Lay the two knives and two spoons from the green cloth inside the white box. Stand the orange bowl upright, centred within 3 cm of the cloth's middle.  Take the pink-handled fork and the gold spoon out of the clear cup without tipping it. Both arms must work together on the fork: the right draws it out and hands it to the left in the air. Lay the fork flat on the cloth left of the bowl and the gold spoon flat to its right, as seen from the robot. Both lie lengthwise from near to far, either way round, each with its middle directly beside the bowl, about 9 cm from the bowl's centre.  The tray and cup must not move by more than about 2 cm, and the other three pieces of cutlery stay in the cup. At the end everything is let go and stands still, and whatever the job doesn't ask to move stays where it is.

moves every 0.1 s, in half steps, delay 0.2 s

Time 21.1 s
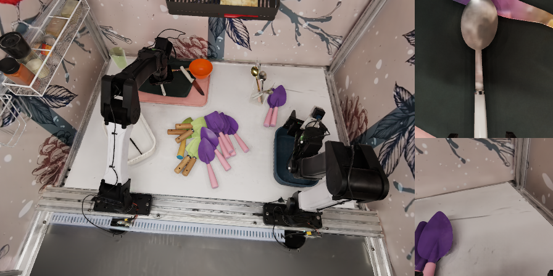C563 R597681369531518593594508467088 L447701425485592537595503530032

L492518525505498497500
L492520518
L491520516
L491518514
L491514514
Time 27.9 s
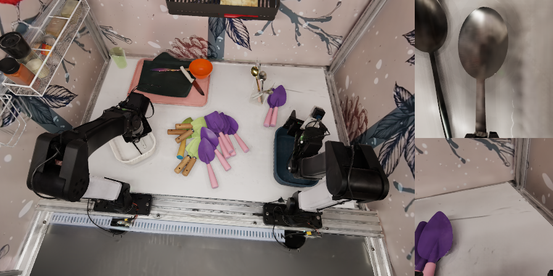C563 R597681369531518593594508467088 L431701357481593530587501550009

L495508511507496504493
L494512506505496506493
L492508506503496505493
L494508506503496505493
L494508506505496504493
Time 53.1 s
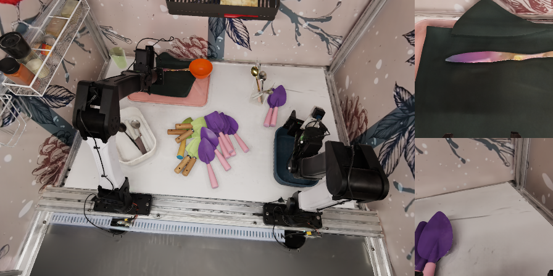C563 R597681369531518593594508467088 L444689428501569572600502497039

L511516539496512499500
L508518530494510498500
L507516525496510499500
L506514523496508499500
L503512516496506499500
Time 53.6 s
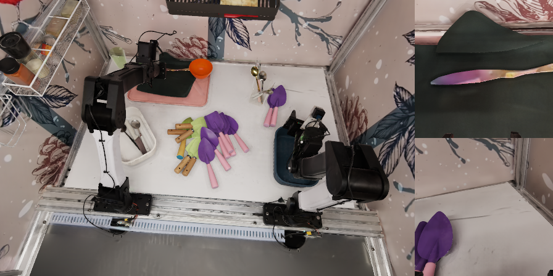C563 R597681369531518593594508467088 L446690436506570571600501490039

L503512516496506499500
L502512515497506497500
L503514518499506497500
L501514517499506497500
L500514513
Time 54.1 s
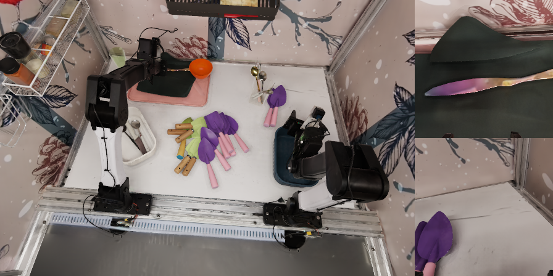C563 R597681369531518593594508467088 L447690439508571570599501488039

L500512508
L498510506
L498510506
L498508506
L498508506
L499508504
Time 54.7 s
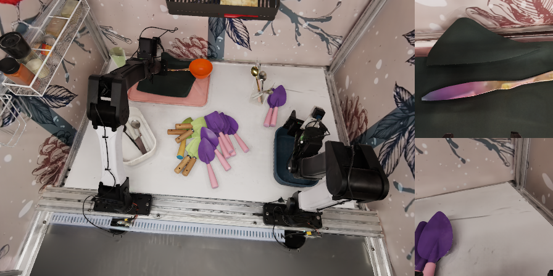C563 R597681369531518593594508467088 L448691440509571570599501486039

L501504503
L501500503
L501498503
L501498503
L501498503
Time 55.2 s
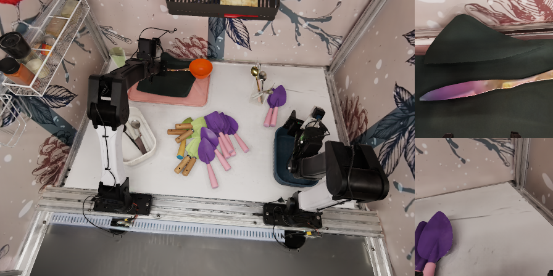C563 R597681369531518593594508467088 L447692440510572569599500486039

L501498504
L499498502
L501498503
L499498502
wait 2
L502510521502500501462
L501520542502498501462
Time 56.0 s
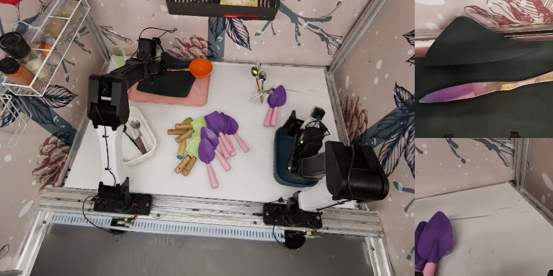C563 R597681369531518593594508467088 L447692441510571569599500486039

L503534566504498499484
L499544571504498499500
L497548570
L496552568502498501500
L497554564
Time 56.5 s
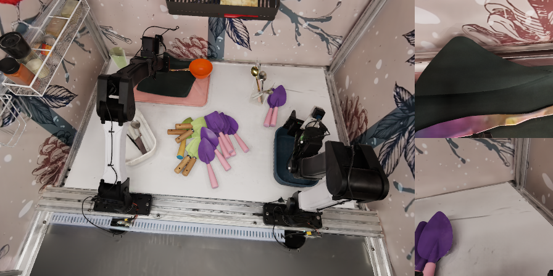C563 R597681369531518593594508467088 L449698454510568573599500486000

L497542537
L494540500489498503500
L492536470482498503500
L491528462482498503500
L491526455482498503500
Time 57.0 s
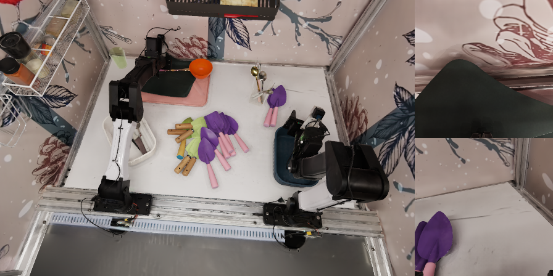C563 R597681369531518593594508467088 L449705463510566574599500486000

L490504453485498502500
L489498446484498503500
L490498445482498503500
L490498445482498503500
L490500445482498503500
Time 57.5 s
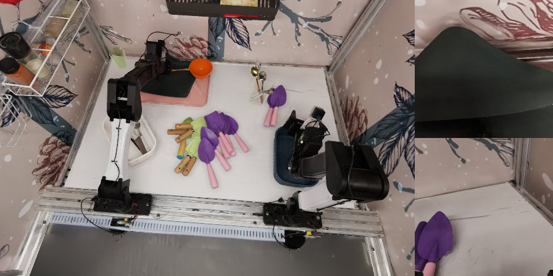C563 R597681369531518593594508467088 L448709457510571570599500486000

L489500440482498503500
L489500440482498503500
L490500438482498503500
L490500438482498503500
L491500436482498503500
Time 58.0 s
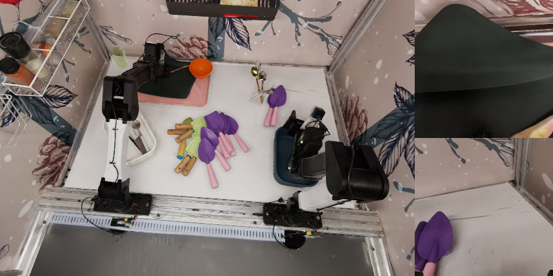C563 R597681369531518593594508467088 L447709450509575566599500486000

L491498436482498503500
L489498434482498503500
L492462445487506502500
L495426456490512499500
L499424470499528497500
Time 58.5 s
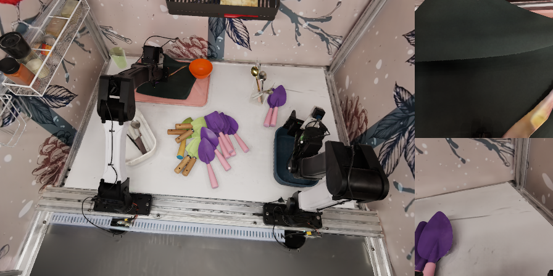C563 R597681369531518593594508467088 L446709442508579561599500486000

L502428480506540494500
L506442487513550492500
L512460483513554492500
L518472483514558490500
L524470484516562488500
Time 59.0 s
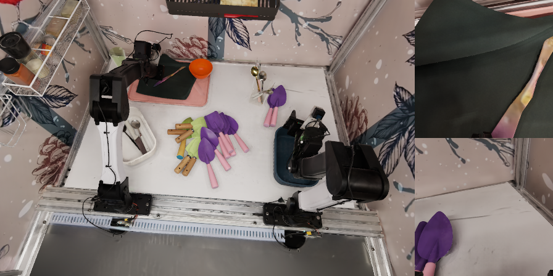C563 R597681369531518593594508467088 L444702440523577559594498467000

L525468487518562489500
L524474489516562488500
L524480489516560488500
L526494485512558489500
L525510474505552489500
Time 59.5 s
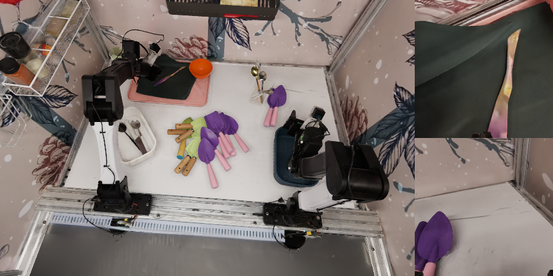C563 R597681369531518593594508467088 L445697442546568557578499438000

L523514472501548490500
L522510471499540489500
L519506472499536491500
L517504474497528491500
L515506473496524492500
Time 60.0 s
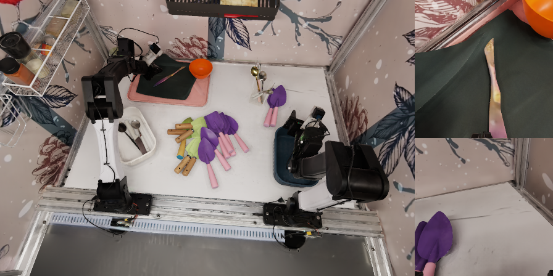C563 R597681369531518593594508467088 L446698441562563547560502420000

L513508473492516491500
L512508474492512493500
L511508478492508493500
L508506482492506493500
L508506482492504493500
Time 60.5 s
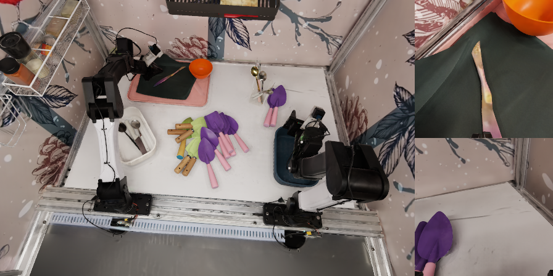C563 R597681369531518593594508467088 L447698440566562543553503415000

L507506485491504495500
L503504490495502496500
L502504494
hold
hold
